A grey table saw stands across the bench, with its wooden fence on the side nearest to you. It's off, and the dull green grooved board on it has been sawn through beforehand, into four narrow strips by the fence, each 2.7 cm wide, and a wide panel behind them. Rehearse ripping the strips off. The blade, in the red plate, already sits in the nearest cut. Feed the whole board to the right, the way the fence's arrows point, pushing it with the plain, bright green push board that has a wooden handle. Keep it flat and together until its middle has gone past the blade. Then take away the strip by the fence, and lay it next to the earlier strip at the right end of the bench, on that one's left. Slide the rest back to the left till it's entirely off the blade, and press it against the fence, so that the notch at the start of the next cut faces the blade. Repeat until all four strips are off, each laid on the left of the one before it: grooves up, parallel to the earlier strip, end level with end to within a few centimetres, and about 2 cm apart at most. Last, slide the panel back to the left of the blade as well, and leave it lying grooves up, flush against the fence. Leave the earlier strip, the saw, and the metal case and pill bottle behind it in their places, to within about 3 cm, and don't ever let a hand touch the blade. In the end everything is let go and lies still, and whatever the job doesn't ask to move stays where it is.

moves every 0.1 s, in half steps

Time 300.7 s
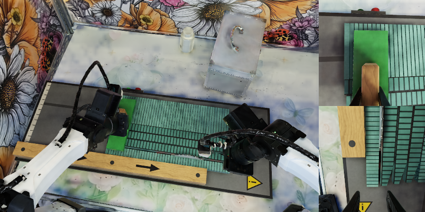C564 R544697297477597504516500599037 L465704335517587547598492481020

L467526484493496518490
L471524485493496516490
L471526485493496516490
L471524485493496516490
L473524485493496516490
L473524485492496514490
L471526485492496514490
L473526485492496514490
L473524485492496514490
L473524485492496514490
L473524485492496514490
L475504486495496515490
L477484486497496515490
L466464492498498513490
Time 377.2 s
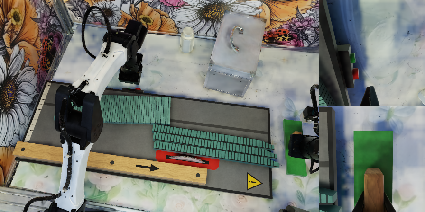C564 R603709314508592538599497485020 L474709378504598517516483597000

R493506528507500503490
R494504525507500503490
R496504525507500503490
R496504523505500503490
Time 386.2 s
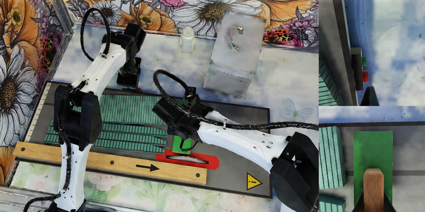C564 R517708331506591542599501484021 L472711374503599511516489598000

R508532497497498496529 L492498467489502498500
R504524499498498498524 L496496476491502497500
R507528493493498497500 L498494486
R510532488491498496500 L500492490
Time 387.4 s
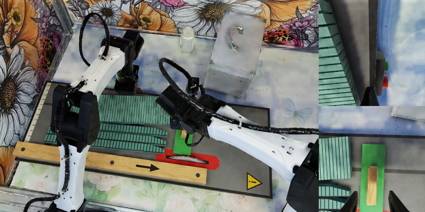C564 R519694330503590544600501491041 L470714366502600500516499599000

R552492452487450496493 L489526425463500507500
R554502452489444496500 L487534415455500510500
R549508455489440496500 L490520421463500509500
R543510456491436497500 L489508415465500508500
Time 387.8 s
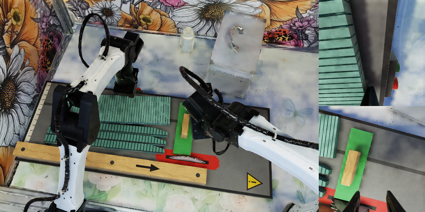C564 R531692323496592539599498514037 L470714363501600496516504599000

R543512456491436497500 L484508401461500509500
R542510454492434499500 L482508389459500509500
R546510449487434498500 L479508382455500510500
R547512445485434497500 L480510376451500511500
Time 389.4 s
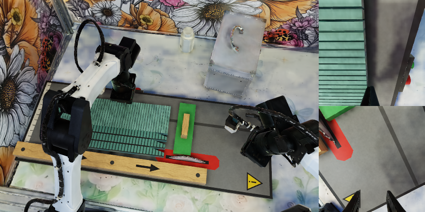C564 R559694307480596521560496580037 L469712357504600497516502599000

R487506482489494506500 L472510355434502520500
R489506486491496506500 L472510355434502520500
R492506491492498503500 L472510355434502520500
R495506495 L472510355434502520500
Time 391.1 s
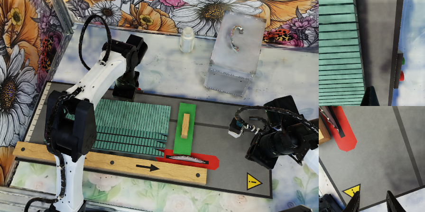C564 R563696304478596514552500585037 L469709359491600502521500598000

R513498492502486500500 L475520521508506557500
R503498491502490502500 L467522518509506559500
R501498494 L463518521511506559500
R501498494 L461516519511508561500
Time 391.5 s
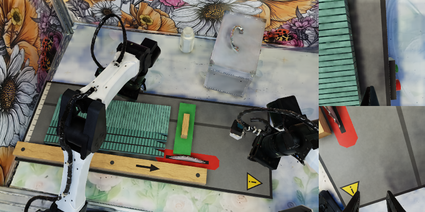C564 R564696304477597513548499588037 L467709361469595508525500597000

R501498496 L461514519513508561500
R501498496 L460516515513508561500
L460516513513508561500
L465522510512508555500
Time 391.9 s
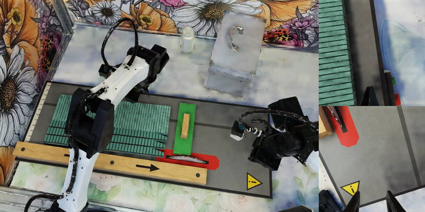C564 R564696303476596514547499588037 L463709363448584516530500595000

L469530506509508549500
L472532493505506538500
L477530486505504528500
L484524491506502519500
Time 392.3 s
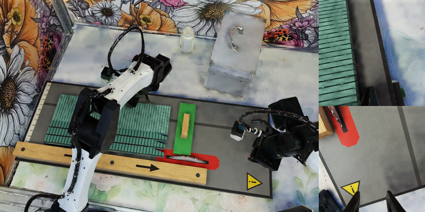C564 R564696303476596513547499588037 L460712361437576518532504595000

L492514499508500513500
L499502508510500508500
L499502506508500509500
L499502504506502509500
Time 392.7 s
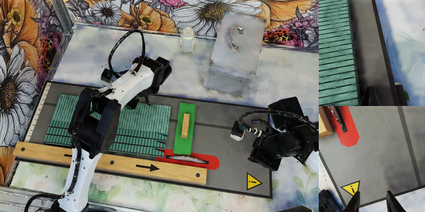C564 R564696303476596513547499588037 L459713361436575519532503595000

L499502504506502509500
L496508487501500508500
L492516467497500505500
L483518440479498506500
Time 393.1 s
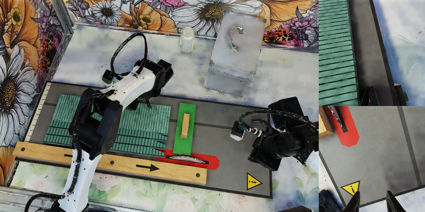C564 R564696303476596513547499588037 L459713361434571523533500594000

L476518413461496507500
L472524401447494510500
L470528390439494511500
L469528384437494511500
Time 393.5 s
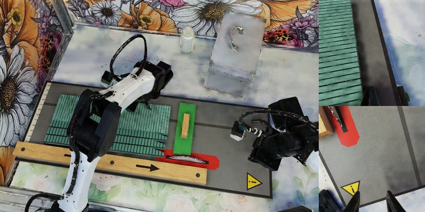C564 R564696303476596513547499588037 L458711360433570524533499595000

L468530378437494509500
L467530372433494510500
L466534366429492511500
L467538362426490509500
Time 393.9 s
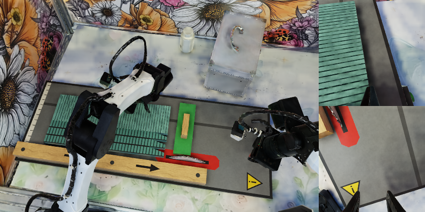C564 R564696303476596513547499588037 L456710355430568521534505594000

L467540364428490509500
L483540395445488500500
L492540412456488494500
L497540429464486490500
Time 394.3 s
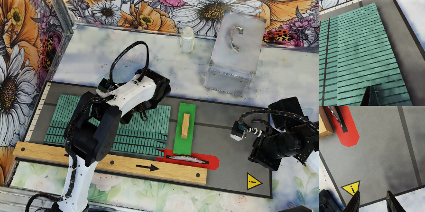C564 R564696303476596513547499588037 L453710345425565511533522592000

L502540441470486489500
L513538481487490486500
L519538507501492482500
L523538512503492481500
L528534530511492480500
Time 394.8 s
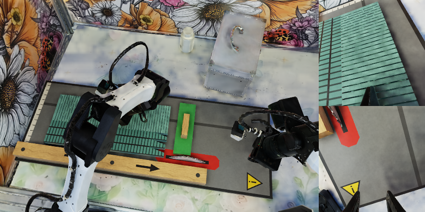C564 R564696303476596513547499588037 L453710344425565510533523592000

L532532543516494477500
L534530551520494476500
L526528544517496481500
L521528535512496486500
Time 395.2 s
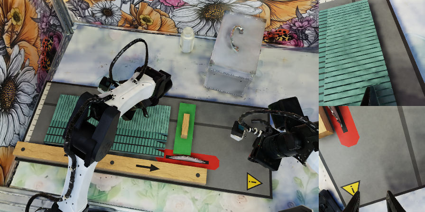C564 R564696303476596513547499588037 L456710350430569517534511594000

L516526530508498488500
L516526530506498489500
L513524528504498491500
L513524528504498491500
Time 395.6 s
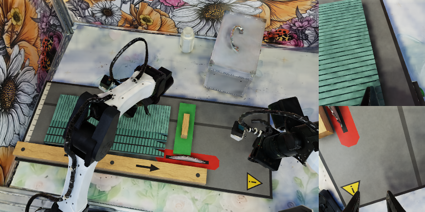C564 R564696303476596513547499588037 L458710354432570521534504594000

L511522525503498491500
L507522519501498494500
L505522515
L502522510
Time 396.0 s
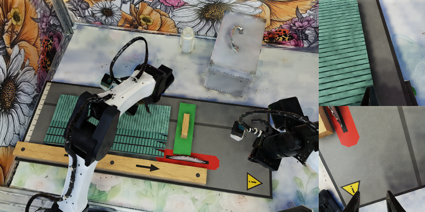C564 R564696303476596513547499588037 L459710356433570523534501594000

L501522508495498497500
L501522508495498497500
L501522508495498497500
L501522504493498497500
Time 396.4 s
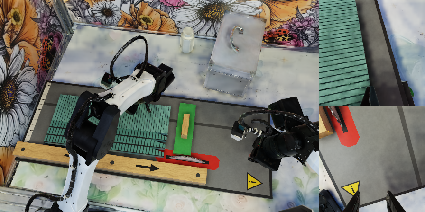C564 R564696303476596513547499588037 L459710357433570524533500594000

L502522500493500497500
L501522496493500497500
L501522496493500497500
L501520496495498497500
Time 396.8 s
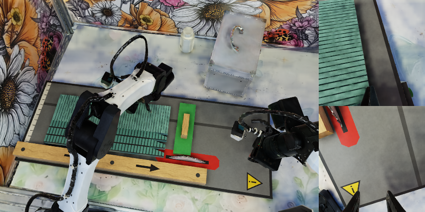C564 R564696303476596513547499588037 L459710357433570524534501594000

L501520496
L501520496
L501520496
L501520496
L501520496
L501520496
L501520496
L501520496
L501520496
L501506506495498483500
L501494516492496467500
L491490528490494453500
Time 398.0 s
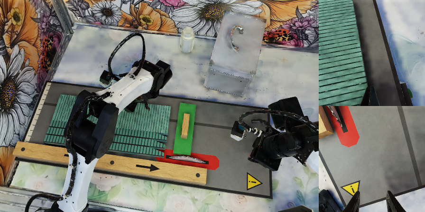C564 R564696303476596513547499588037 L458711359437575521533502594000

L482486534490492443500
L470482528490494445500
L469470520493498448500
L500500500500500500500
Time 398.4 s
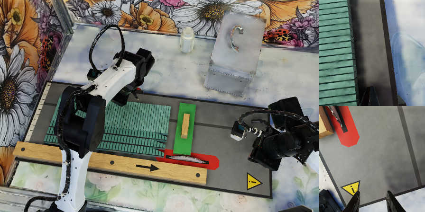C564 R564696303476596513547499588037 L453714362448584512527503596000

L500500500
L504500499
L504500499
L504470499
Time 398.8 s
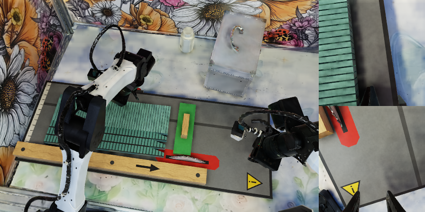C564 R564696303476596513547499588037 L453714362447584512527503596000

L504440501503502495500
L495424507501500484500
L483410509502500475500
L466424514502500465500
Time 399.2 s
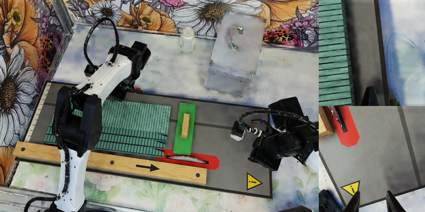C564 R564696303476596513547499588037 L452711365456589510526502597000

L458434518502500457500
L459436522506500452500
L464440525508500452500
L469454520504502453500
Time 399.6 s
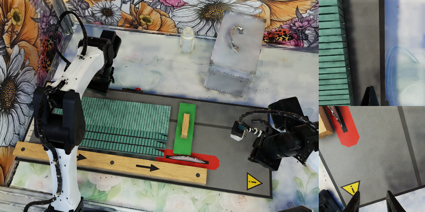C564 R564696303476596513547499588037 L441711367476597504520500598000

L471464517500502453500
L468468516500500457500
L470472512500498464500
L482482501495500474500
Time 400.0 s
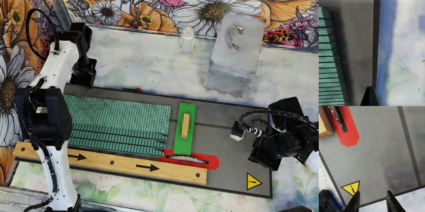C564 R564696303476596513547499588037 L433709371497600505515496599000

L498492486491502485500
L508496478491504494500
L510496474491504497500
L506496475492504501500
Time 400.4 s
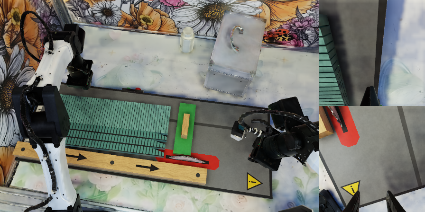C564 R564696303476596513547499588037 L432712371503600501514498599000

L504494475492504501500
L504496475492504503500
L503498473491502504500
L503500471489502506500
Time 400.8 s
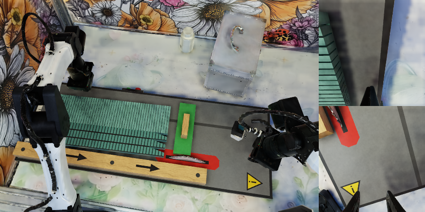C564 R564696303476596513547499588037 L432713370504600499515500599000

L503500471489502506500
L503498471491502506500
L501494473493502505500
L500488478495502505500
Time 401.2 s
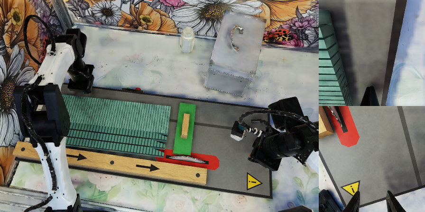C564 R564696303476596513547499588037 L432715368504600496515503599000

L501484484495502505500
L501484484495502505500
L503484483495502505500
L501484484497502505500
L497484484497502505500
L497486484497500505500
L498486488
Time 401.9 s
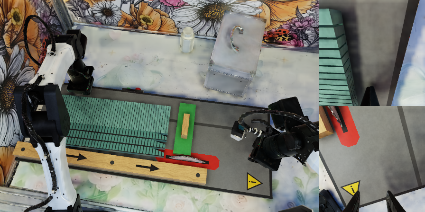C564 R564696303476596513547499588037 L432715366502600493515507599000

L500486500
L501486504
L500486510506500501500
L500490510506500501500
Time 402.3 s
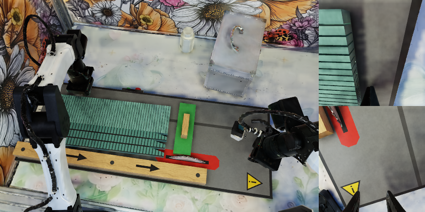C564 R564696303476596513547499588037 L432714365501600493516507598000

L500496510
L502498510
L502498510
L502498510
L499498508
L499498508
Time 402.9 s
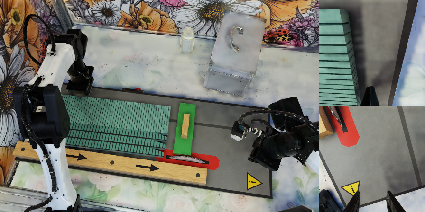C564 R564696303476596513547499588037 L432714365501600493516506599000

L499498506
L499498504
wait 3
L492490491
L488484478505500503500
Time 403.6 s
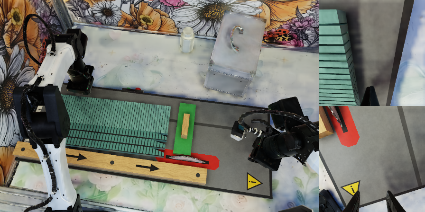C564 R564696303476596513547499588037 L432713366501600495516505599000

L486490448489500504500
L487502419472500505500
L487518419466500504500
L486528413462500503500
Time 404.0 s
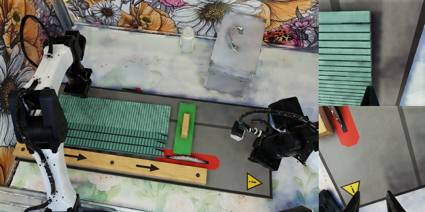C564 R564696303476596513547499588037 L431711359499600491516509598000

L487522419468500502500
L487516427472500501500
L489516427472500501500
L490516431474500501500
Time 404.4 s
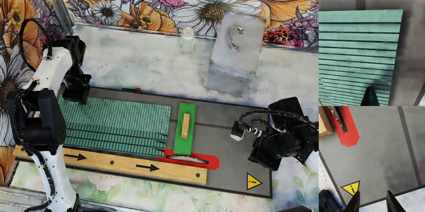C564 R564696303476596513547499588037 L430711354498599484516516598000

L490516433476500500500
L490516435476500500500
L490516445480500502500
L492516455482502501500
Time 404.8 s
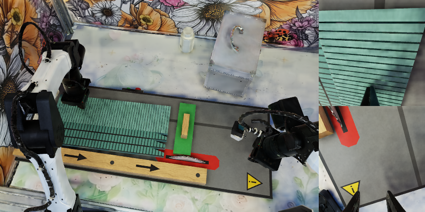C564 R564696303476596513547499588037 L430711349498598481515519597000

L496516491492502499500
L502514524504502497500
L507512552513502496500
L513514573519502493500
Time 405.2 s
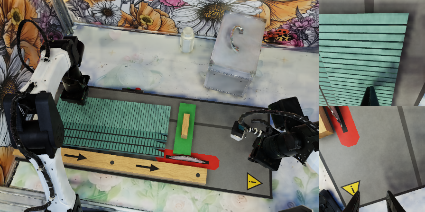C564 R564696303476596513547499588037 L430709354498599488515512598000

L524514575519500493500
L531514572519500491500
L551506544509498492500
L569496520501498492500
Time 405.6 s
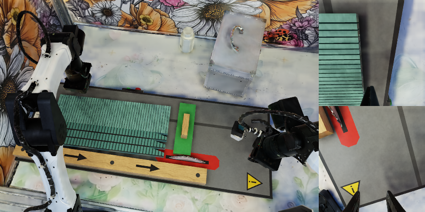C564 R564696303476596513547499588037 L433705365499600502515498599000

L584498503495498493500
L590508490489496494500
L590522480485496495500
L587532476483494495500
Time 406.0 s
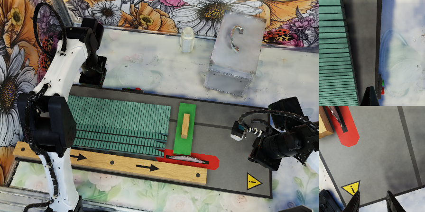C564 R564696303476596513547499588037 L447700367500600506517494598000

L587538474483494495500
L587538474483494497500
L587538474483494497500
L587536476483494497500
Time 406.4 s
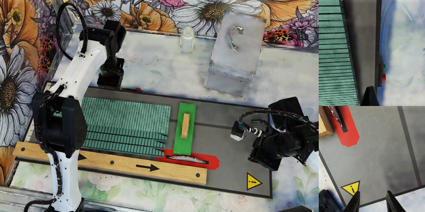C564 R564696303476596513547499588037 L461701365501600505517495598000

L585536475484494499500
L584536473482494499500
L582538471482494499500
L574538472482496499500
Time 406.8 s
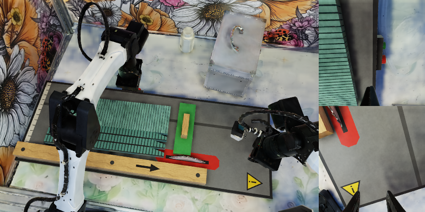C564 R564696303476596513547499588037 L476701364502600505517495598000

L554538474482496501500
L538548483484496501500
L526554489486496501500
L519558493486498501500
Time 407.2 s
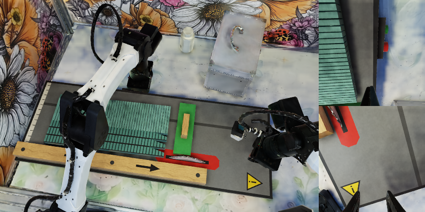C564 R564696303476596513547499588037 L483702363503600504517496598000

L512558490486498501500
L506556489486498501500
L501554486484498501500
L498560480482498503500
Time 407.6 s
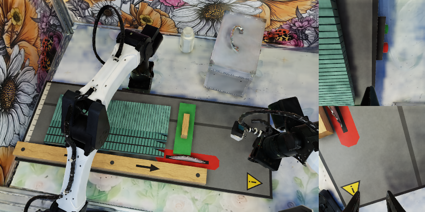C564 R564696303476596513547499588037 L483704363503600504516496599000

L497564474480500504500
L497568472478500504500
L497562474480500504500
L498556480482500503500
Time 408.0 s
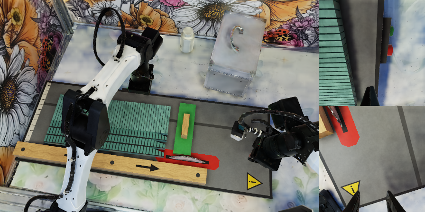C564 R564696303476596513547499588037 L483706362502600501516498599000

L498552480484500503500
L499550482484500503500
L499550482484500503500
L499548482484500501500
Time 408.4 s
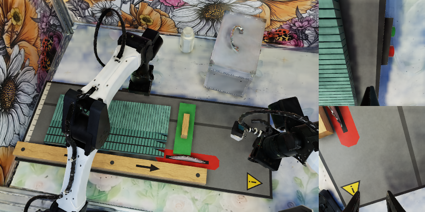C564 R564696303476596513547499588037 L482708362501600500516500599000

L499544482486500501500
L500528488490500500500
L503510495
L502496502
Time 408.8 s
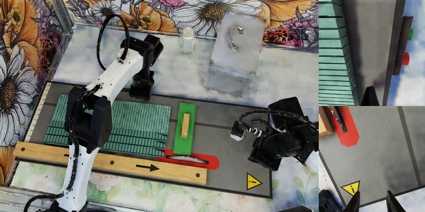C564 R564696303476596513547499588037 L482713359501600494516506599000

L502494502
L500494502
L500494502
L500494502
L500494502
L500494502
L500494502
L500494502
L500494502
L511470506512498500500
L523446512524498498500
L544446506530496497500
